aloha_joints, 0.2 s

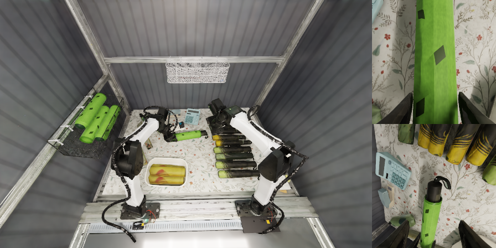R joints 27 109 106 -63 4 99, 404 -103 190, 38 14 -91, -87 -28 -40, 62. L joints -14 113 92 -54 25 58, 399 131 107, 11 -46 -88, -97 -24 0, 54. Camera -53 57 795, 63 -1 -77, -2 -100 -1
[-0.251, 1.972, 1.608, -0.951, 0.435, 1.018, 0.60, 0.478, 1.904, 1.859, -1.102, 0.064, 1.727, 0.69]

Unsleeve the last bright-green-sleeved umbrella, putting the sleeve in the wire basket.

[-0.262, 1.831, 1.523, -0.890, 0.487, 0.934, 0.15, 0.492, 1.947, 1.920, -1.119, 0.084, 1.724, 0.70]
